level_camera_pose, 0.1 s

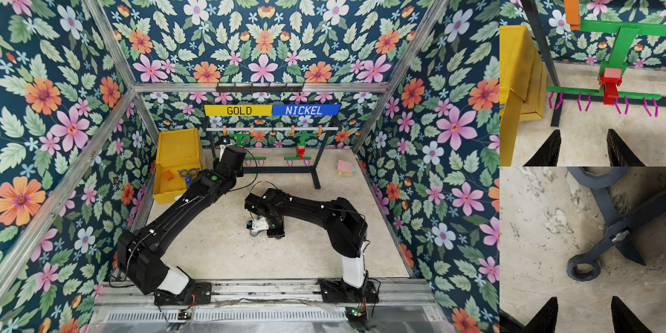R 123 827 334, 27 96 2, 4 -3 100, 52. L -76 593 511, -5 52 85, 100 -2 7, 42. Camera 886, 0 77 63, 100 0 0
R531707333527596502504497600052 L481648378495552585600498507042

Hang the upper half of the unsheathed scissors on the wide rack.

R532707333532595502496499600052 L485651381495550587600500506042
